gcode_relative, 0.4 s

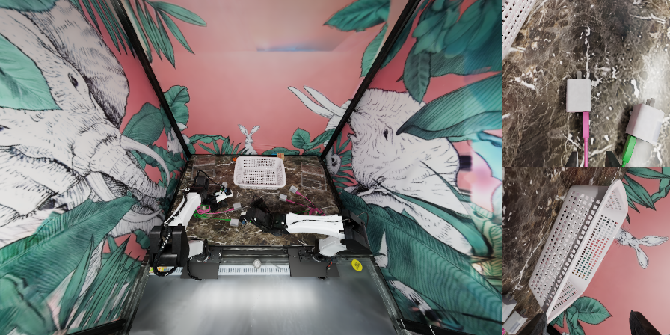R 224 16 191, 86 17 -48, 38 44 82, 62. L 241 201 126, 18 -61 -77, -95 -30 2, 20. Camera -119 63 900, 63 -1 -77, 0 -100 2

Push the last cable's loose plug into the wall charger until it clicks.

T1 G91 G1 X0.0 Y0.0 Z0.0 A0.0 B0.0 C0.0 S62.3
T2 G91 G1 X-0.1 Y-0.1 Z0.0 A-0.1 B-0.1 C-0.1 S20.7
